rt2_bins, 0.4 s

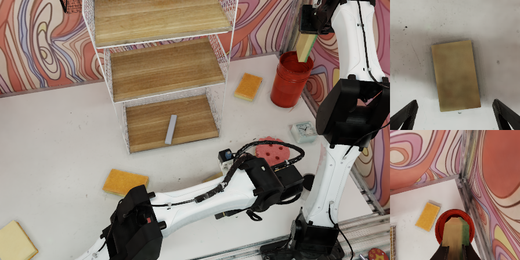R 512 -480 296, 66 -20 -73, -30 -96 -1, 10. L 166 -164 66, 45 10 -89, 16 -99 -3, 94. Camera -123 -9 789, 58 -12 -81, -22 -98 -1

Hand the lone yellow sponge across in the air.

0 128 128 128 128 128 128 255 128 128 127 128 128 128 1
